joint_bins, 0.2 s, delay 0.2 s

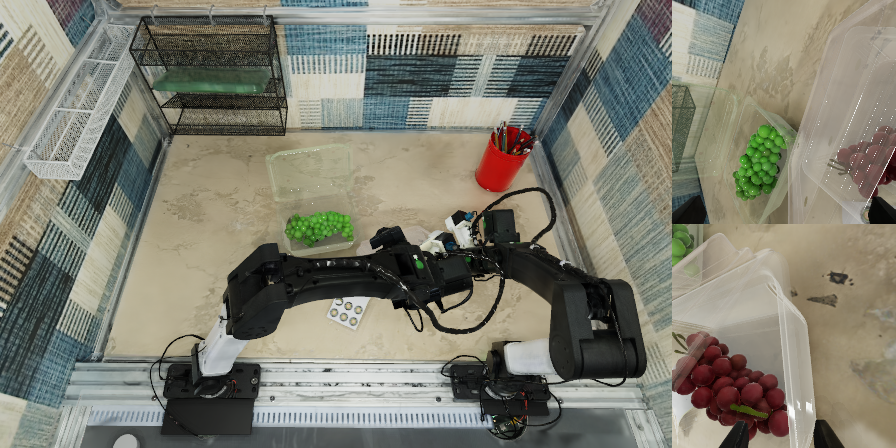R joints 2 76 31 -19 -37 7, 259 -194 59, 31 61 -73, 17 -79 -59, 37. L joints -77 118 101 -63 -54 -11, 236 -78 168, 80 9 -59, -50 -46 -74, 90. Camera -186 28 925, 54 2 -84, 1 -100 -1

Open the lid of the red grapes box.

126 129 129 125 127 125 63 133 129 133 130 129 136 255
